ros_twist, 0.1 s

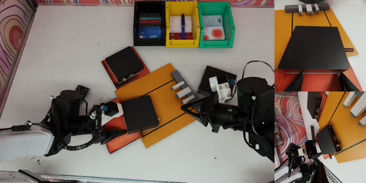R 231 -97 128, 37 79 -49, -22 -43 -87, 0. L 214 98 29, 22 -81 -55, -95 -30 5, 61. Camera 18 3 696, 42 6 -91, 2 -100 -5

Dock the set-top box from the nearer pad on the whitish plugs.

right_twist: {linear: {x: 0.000, y: 0.000, z: 0.000}, angular: {x: 0.00, y: 0.00, z: 0.00}}
right_gripper: {position: 0.000}
left_twist: {linear: {x: 0.011, y: -0.035, z: -0.006}, angular: {x: -0.01, y: 0.00, z: 0.07}}
left_gripper: {position: 0.062}
